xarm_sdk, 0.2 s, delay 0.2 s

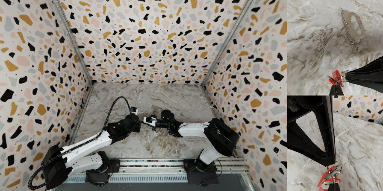R 237 58 137, 22 92 -31, 94 -12 31, 2. L 227 96 157, 63 -37 -68, -27 -93 25, 2. Camera -144 77 874, 64 -3 -76, -1 -100 3
right.set_servo_cartesian([237.3, 57.9, 137.1, 135.3, -63.9, 124.3])
right.set_gripper_position(14)
left.set_servo_cartesian([226.8, 95.9, 156.5, 159.7, -43.6, -2.0])
left.set_gripper_position(15)

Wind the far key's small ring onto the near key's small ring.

right.set_servo_cartesian([239.4, 60.0, 151.7, 153.9, -71.9, 103.0])
right.set_gripper_position(0)
left.set_servo_cartesian([233.9, 96.7, 158.4, 153.2, -56.8, 8.1])
left.set_gripper_position(0)
